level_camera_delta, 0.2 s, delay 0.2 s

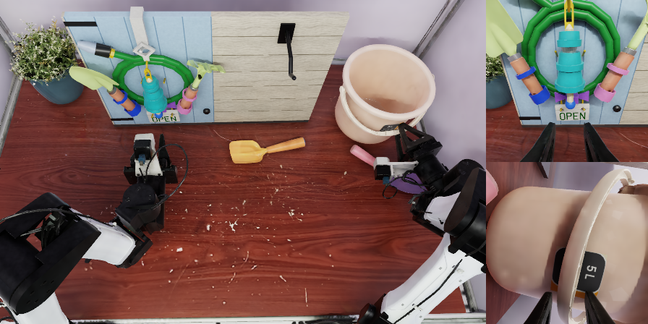R 429 754 462, -36 8 93, -16 -99 2, 31. L -155 712 396, -6 0 100, 100 0 6, 30. Camera 861, 5 90 44, 100 -5 0

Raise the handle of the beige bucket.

R503489499500502503493 L500500500500500500501
